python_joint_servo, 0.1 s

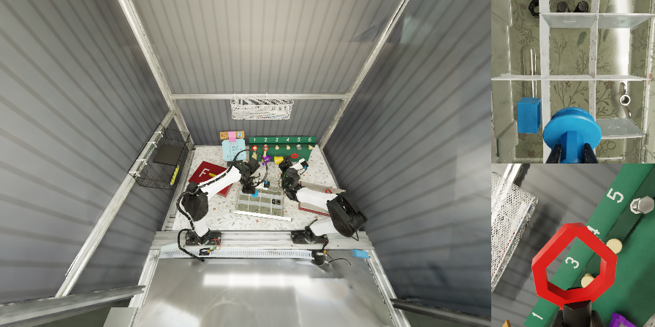R joints 30 81 34 49 42 55, 393 -204 242, 98 -21 2, -10 -54 -84, 16. L joints -45 101 87 -65 16 52, 225 11 137, -7 -32 -95, -99 16 2, 16. Camera -147 49 897, 61 1 -79, -1 -100 -2
right.servo_j([0.525, 1.416, 0.598, 0.863, 0.740, 0.959])
right.gripper.move(0.016)
left.servo_j([-0.790, 1.764, 1.518, -1.136, 0.278, 0.905])
left.gripper.move(0.016)

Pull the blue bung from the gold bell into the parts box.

right.servo_j([0.531, 1.426, 0.600, 0.894, 0.757, 0.346])
right.gripper.move(0.000)
left.gripper.move(0.000)
